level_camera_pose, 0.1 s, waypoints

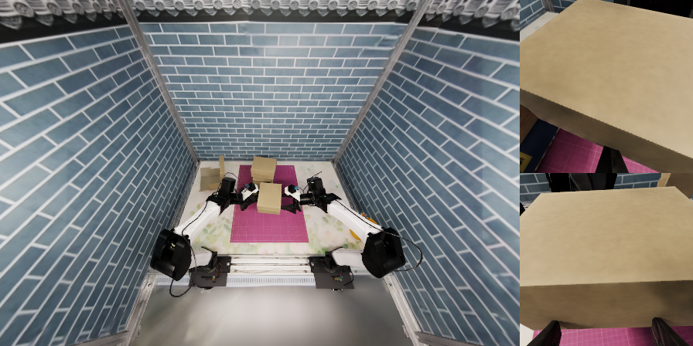R 130 687 381, -90 42 11, 13 3 99, 71. L -11 691 393, 87 44 20, 25 -6 -97, 1. Camera 884, 1 76 64, 100 -1 0
R533672345410542511513503599071 L497673348587544520525494403001

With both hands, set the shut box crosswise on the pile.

R529657353407535512514503599072 L496657357587539530534496406001
